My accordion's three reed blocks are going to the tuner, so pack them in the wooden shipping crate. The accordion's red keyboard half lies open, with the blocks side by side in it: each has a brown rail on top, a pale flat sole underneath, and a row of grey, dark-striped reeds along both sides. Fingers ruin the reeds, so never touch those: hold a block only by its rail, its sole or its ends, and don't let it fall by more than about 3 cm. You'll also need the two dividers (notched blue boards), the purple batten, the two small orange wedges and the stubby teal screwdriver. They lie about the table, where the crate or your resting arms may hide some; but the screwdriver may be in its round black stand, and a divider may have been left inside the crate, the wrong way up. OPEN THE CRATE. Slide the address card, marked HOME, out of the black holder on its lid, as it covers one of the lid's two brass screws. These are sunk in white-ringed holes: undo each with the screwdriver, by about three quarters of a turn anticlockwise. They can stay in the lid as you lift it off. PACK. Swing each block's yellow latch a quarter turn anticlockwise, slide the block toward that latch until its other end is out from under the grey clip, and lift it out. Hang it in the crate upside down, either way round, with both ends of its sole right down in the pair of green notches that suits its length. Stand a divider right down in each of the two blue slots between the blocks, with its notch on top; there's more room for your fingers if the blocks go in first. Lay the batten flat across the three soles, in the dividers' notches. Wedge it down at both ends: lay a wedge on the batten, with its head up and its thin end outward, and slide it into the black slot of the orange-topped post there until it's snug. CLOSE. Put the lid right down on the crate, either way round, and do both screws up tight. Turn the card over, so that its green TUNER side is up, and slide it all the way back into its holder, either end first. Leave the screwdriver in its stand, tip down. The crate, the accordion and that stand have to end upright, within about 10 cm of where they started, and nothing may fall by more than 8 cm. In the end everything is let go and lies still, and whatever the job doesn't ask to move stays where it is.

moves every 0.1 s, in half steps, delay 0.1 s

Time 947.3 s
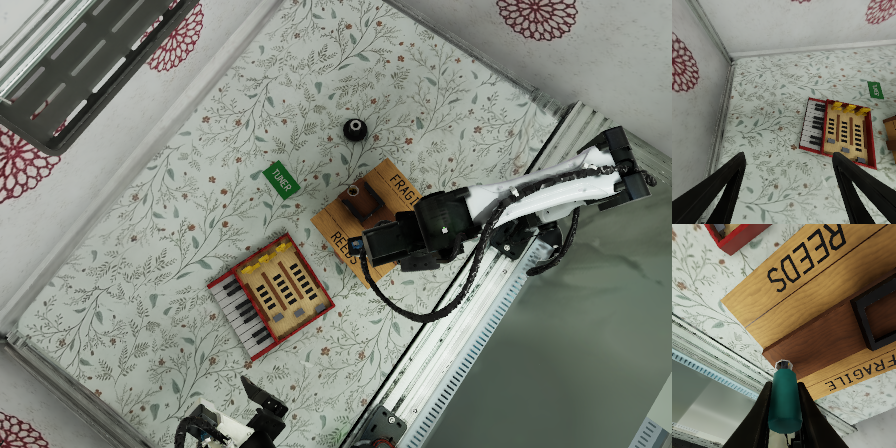C580 R536717276502600497504503600024 L454695210441562553566498575089

R503508500498668494490
R501508502499648496490
R501508502500628494490
R501508502500610494490
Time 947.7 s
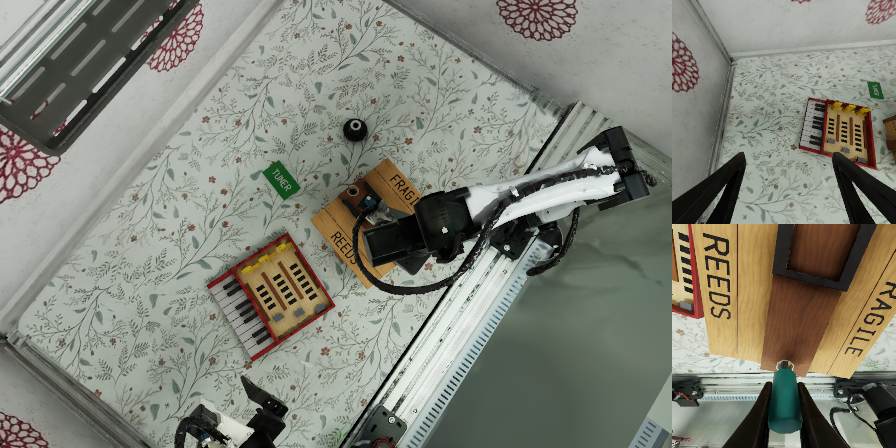C580 R537717274499600495570504571024 L454695210441562553566498575089

R501508502500602494490
R501508502502572496490
R501508502502546496490
R501508502502526496490
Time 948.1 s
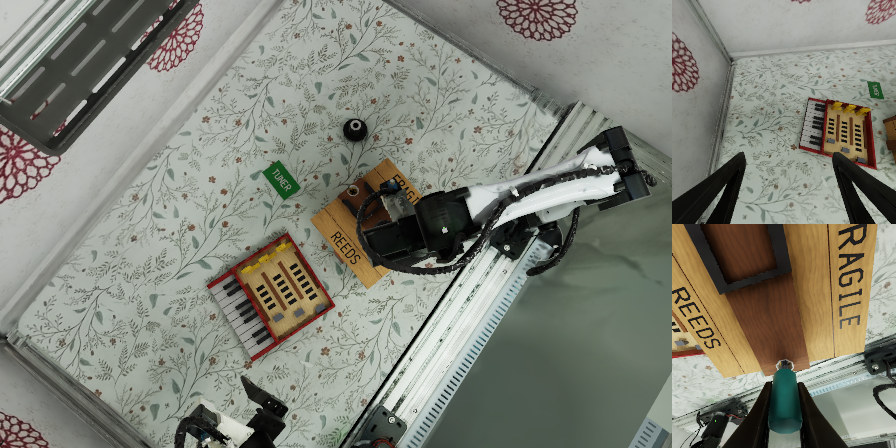C580 R536717272497600495593504536024 L454695210441562553566498575089

R501508502502516496490
R501508502502510496490
R501508502502508496490
R501508502502504496490
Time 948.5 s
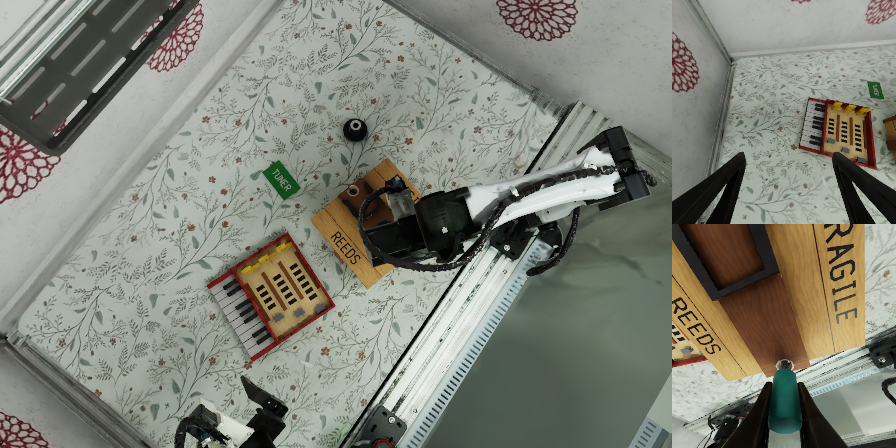C580 R536717272497600495596504529024 L454695210441562553566498575089

R501508502
R501508502
R501508502
R501508502
R501508502
R501508502
R501508502
R501508502
R501508502502520496490
R501508502502540496490
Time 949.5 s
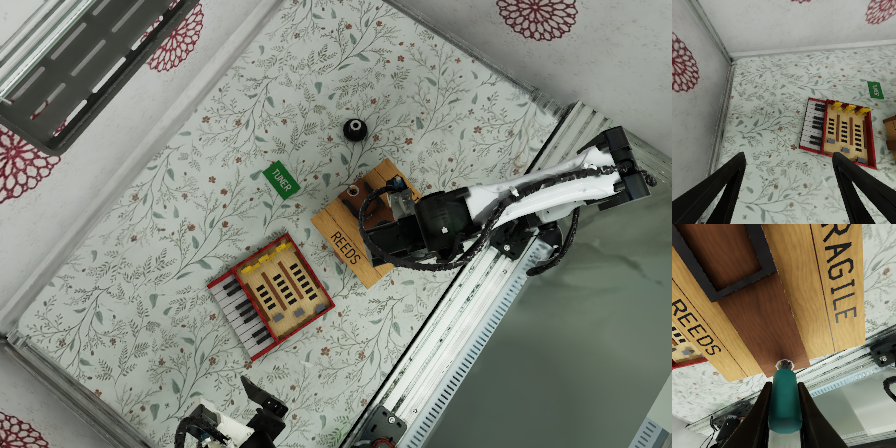C580 R536717272497600495596504527024 L454695210441562553566498575089

R501508502502538496490
R501508502502526496490
R501508502502512496490
R501508502502506496490
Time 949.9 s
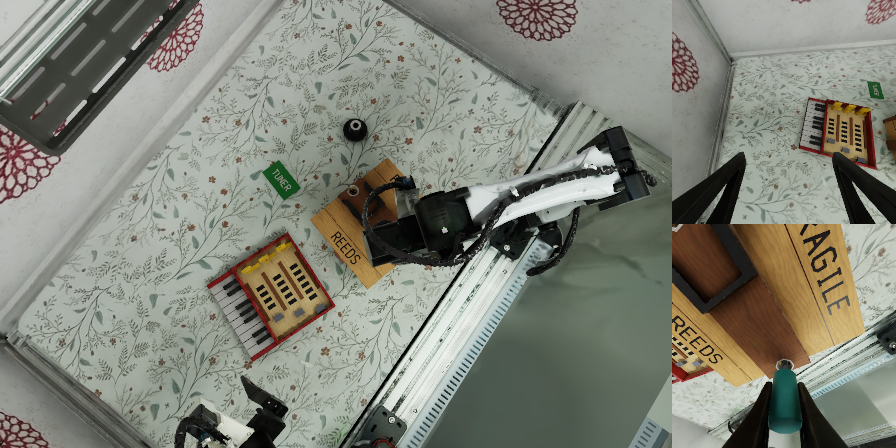C580 R536717272496600495599504512024 L454695210441562553566498575089

R501508502
R501508502
R501508502
R501508502
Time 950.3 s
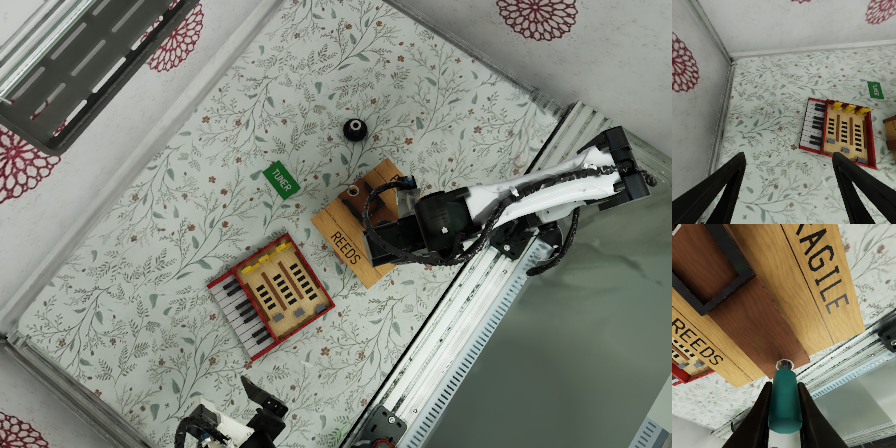C580 R536717272496600495599504510024 L454695210441562553566498575089

R501508502
R501508502
R501508502
R501508502
R501508502
R501508502
R501508502
R501508502502520496490
R501508502502540496490
R501508502502536496490
R501508502502524496490
R501508502502512496490
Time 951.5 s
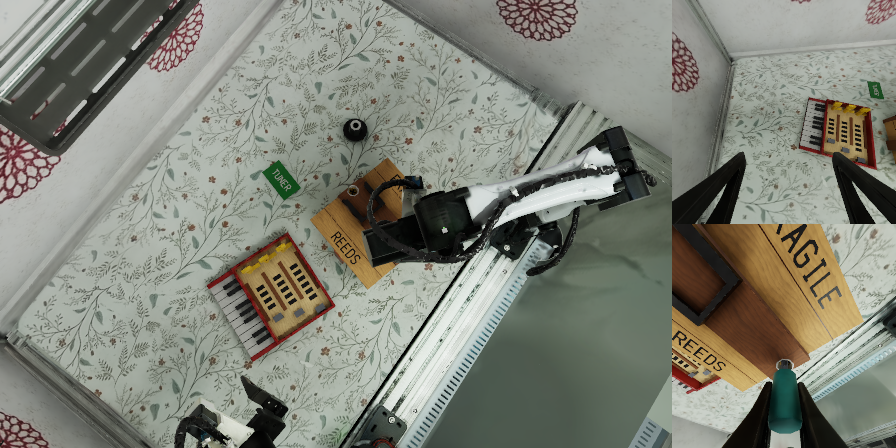C580 R535717271496600495600504497024 L454695210441562553566498575089

R501508502502506496490
R501508502
R501508502
R503508500
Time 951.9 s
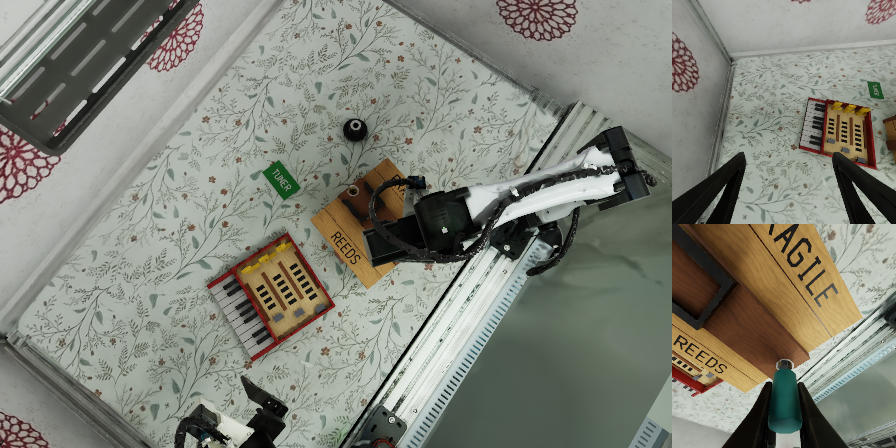C580 R535717271496600495600504493024 L454695210441562553566498575089

R503508500
R501508502
R501508502
R503508500
R503508500
R501508502
R501508502
R501508502
R501500502
R501494502502496496490
R501486502502494496490
R501480502503492497490
R501474502502490499490
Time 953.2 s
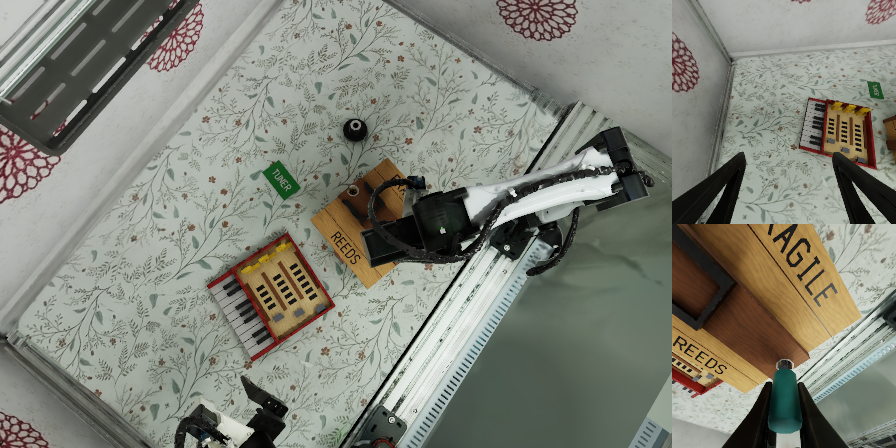C580 R535717271497600495600503493024 L454695210441562553566498575089

R501468502502490499490
R500468500501444502490
R497470500500400506490
R496472501500362506490
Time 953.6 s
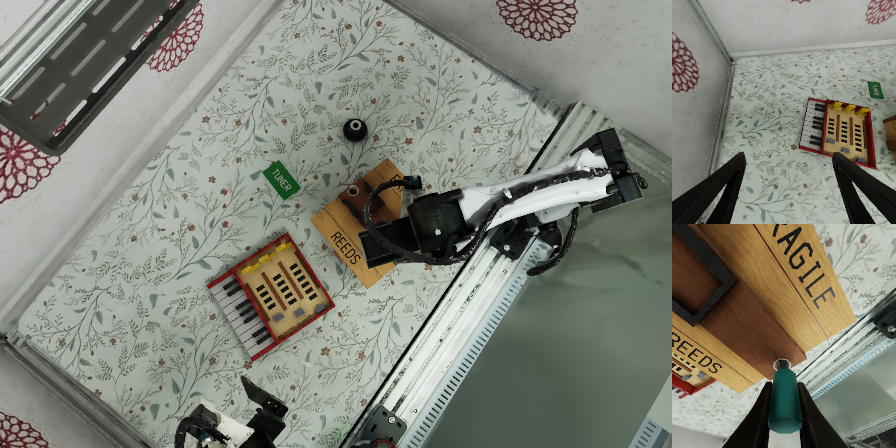C580 R536716272501600496600499505024 L454695210441562553566498575089

R496472501499344508490
R496472501499334508490
R496472501499330508490
R496472501499328508490
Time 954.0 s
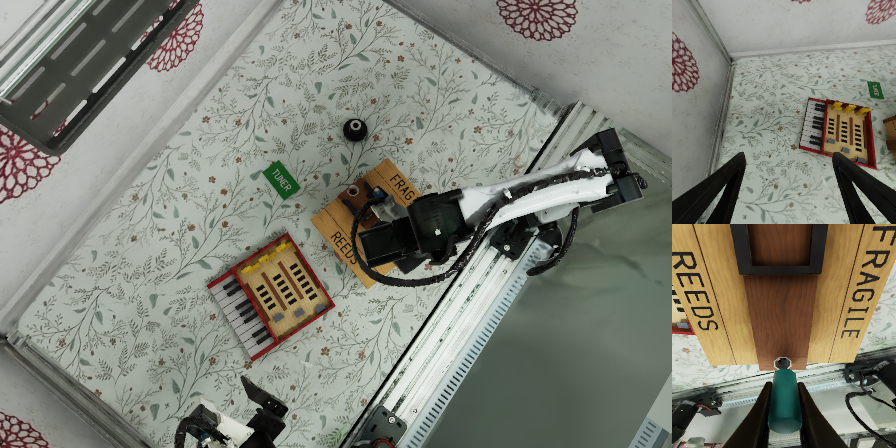C580 R538716273504600495574500568024 L454695210441562553566498575089

R493472501499326508490
R493474501499372508490
R493476501499418508490
R492476499501456510490
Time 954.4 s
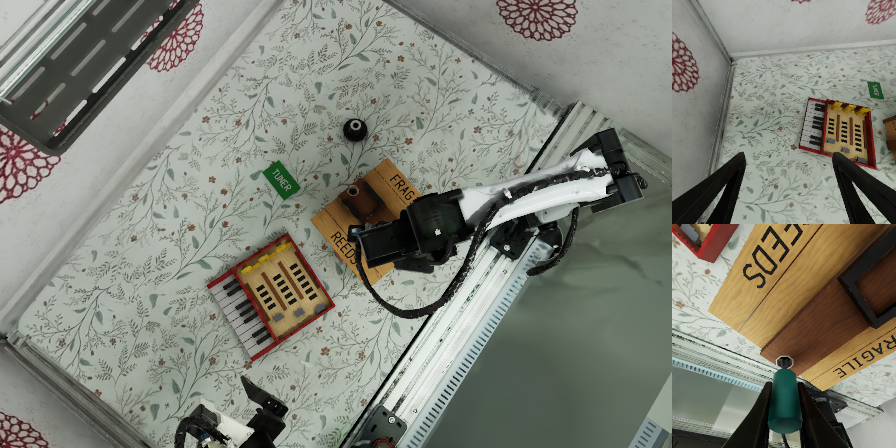C580 R538716276507600497512502599024 L454695210441562553566498575089

R492476499501474510490
R492476499501484510490
R492476499499488508490
R492476499499492508490
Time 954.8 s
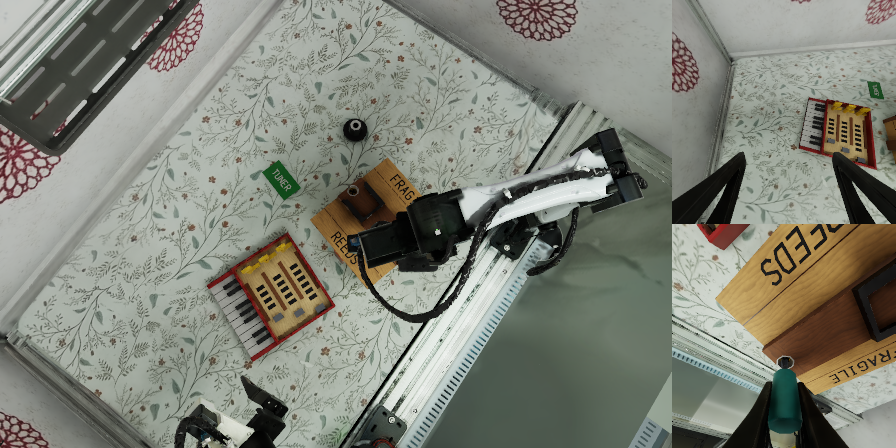C580 R537716276507600497500503600024 L454695210441562553566498575089

R492476499499494508490
R492480499499496508490
R492484499499498508490
R493488498498500507490
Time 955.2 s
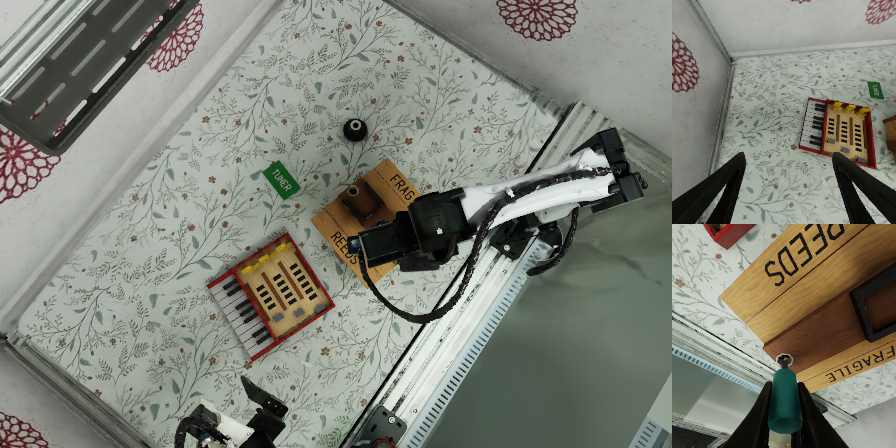C580 R537715276507600498497502600024 L454695210441562553566498575089

R493490498500502506490
R494496500
hold
hold
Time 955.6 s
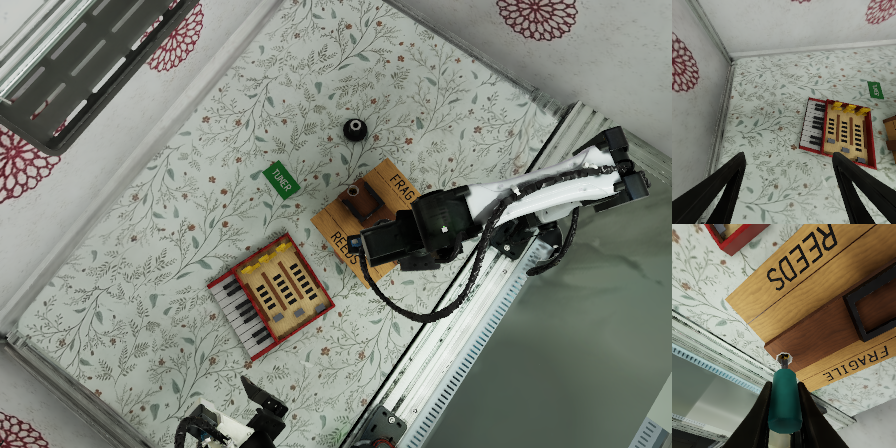C580 R537713276504600498497502600024 L454695210441562553566498575089

hold
R499502498498488501490
R500502500498476501490
R502502499500464500490
R502504499500456500490
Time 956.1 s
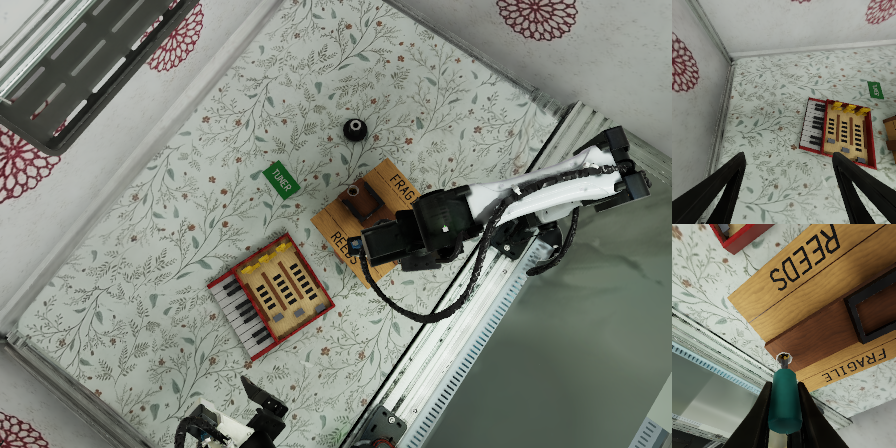C580 R536713277504600498491503600024 L454695210441562553566498575089

R502506499500454500490
R503506500500452500490
R503506500500452500490
R504508502500450500490
